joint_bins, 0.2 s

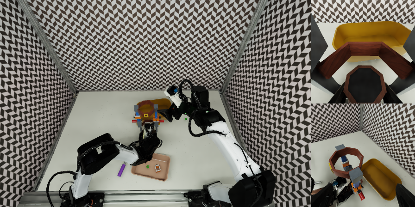R joints 15 75 70 -21 -35 -22, 349 -101 322, 53 76 -37, 83 -54 9, 93. L joints -58 120 54 35 -53 -27, 354 -11 59, 94 -2 -33, -1 -100 1, 52. Camera -114 -56 892, 63 0 -77, -1 -100 -1

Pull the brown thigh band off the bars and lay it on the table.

134 156 169 96 112 108 255 128 127 129 129 127 127 29
